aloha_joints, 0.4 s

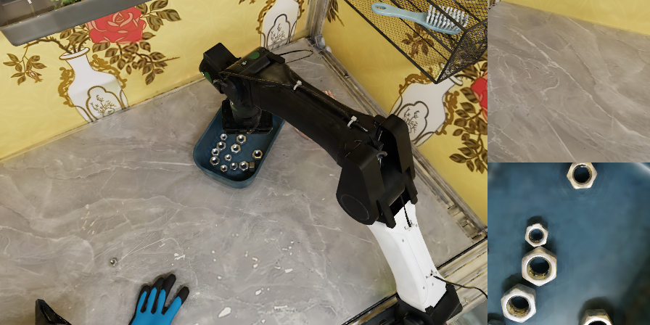R joints 15 136 127 -72 10 40, 493 -206 101, 20 -12 -97, -45 -89 1, 38. L joints -2 75 3 61 -11 -10, 319 331 118, 96 17 -20, 20 -97 14, 90. Camera 124 -14 744, 41 -20 -89, -47 -88 -2
[-0.027, 1.316, 0.046, 1.062, -0.187, -0.174, 1.00, 0.261, 2.365, 2.219, -1.253, 0.166, 0.705, 0.42]

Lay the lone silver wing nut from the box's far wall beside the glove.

[-0.027, 1.316, 0.046, 1.062, -0.187, -0.174, 1.00, 0.251, 2.388, 2.262, -1.243, 0.187, 0.721, 0.43]
